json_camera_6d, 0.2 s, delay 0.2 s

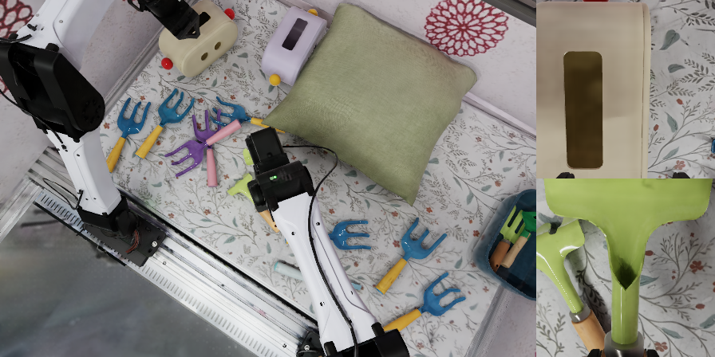R 11 27 666, -6 7 100, 93 -36 8, 23. L -193 -362 684, 24 -2 97, 69 71 -15, 55. Camera 756, 0 -20 -98
{"right": {"position": [0.011, 0.027, 0.666], "rotation": [-0.363, -0.931, 0.046, 0.930, -0.359, 0.078], "gripper": 0.023}, "left": {"position": [-0.193, -0.362, 0.684], "rotation": [0.687, -0.704, -0.181, 0.687, 0.710, -0.155], "gripper": 0.055}}

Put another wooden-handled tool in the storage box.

{"right": {"position": [0.010, 0.019, 0.637], "rotation": [-0.360, -0.933, -0.012, 0.930, -0.360, 0.073], "gripper": 0.000}, "left": {"position": [-0.193, -0.362, 0.684], "rotation": [0.687, -0.703, -0.181, 0.687, 0.710, -0.155], "gripper": 0.056}}
